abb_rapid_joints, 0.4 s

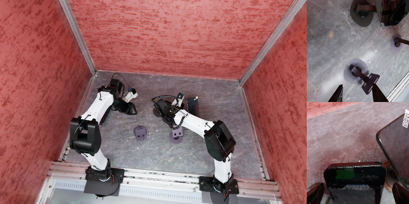R joints 47 115 85 -37 49 63, 398 -69 113, 72 -34 -60, -43 -90 -1, 91. L joints -4 98 78 -63 32 17, 327 190 138, 7 -53 -85, -42 -79 45, 40. Camera -119 45 961, 54 3 -84, 8 -100 1
T_ROB_R: MoveAbsJ [46.8,114.8,84.7,-37.2,48.8,62.8], vmax, fine, tool0;
T_ROB_R: g_MoveTo 90.7;
T_ROB_L: MoveAbsJ [-4.4,97.6,78.1,-62.8,31.6,17.0], vmax, fine, tool0;
T_ROB_L: g_MoveTo 40.4;

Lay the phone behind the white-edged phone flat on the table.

T_ROB_R: MoveAbsJ [45.4,115.8,83.5,-33.9,46.5,59.8], vmax, fine, tool0;
T_ROB_R: g_MoveTo 89.7;
T_ROB_L: g_MoveTo 39.9;
